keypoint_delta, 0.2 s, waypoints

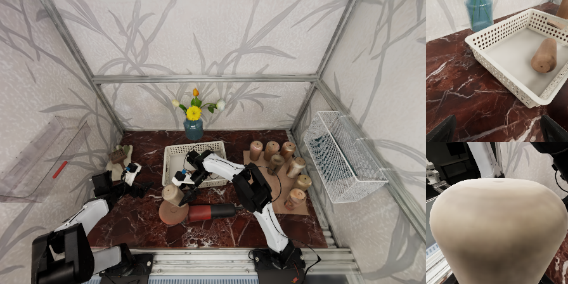R -157 713 296, -70 24 -68, -67 13 73, 59. L -334 751 408, 53 48 70, 80 -1 -59, 94. Camera 878, -1 76 65, 100 1 0

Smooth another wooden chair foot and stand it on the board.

R500443501469485528521468468 L500500500504499497497499503
